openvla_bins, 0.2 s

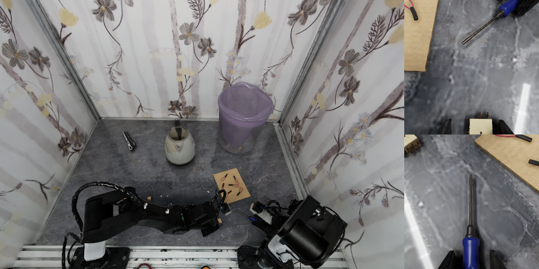R 231 367 813, -61 24 75, 47 -66 59, 31. L 66 364 808, 63 30 72, 34 72 -60, 39. Camera 864, 2 -65 -76

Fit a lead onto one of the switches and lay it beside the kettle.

127 129 127 127 128 129 85 129 128 126 128 129 128 104
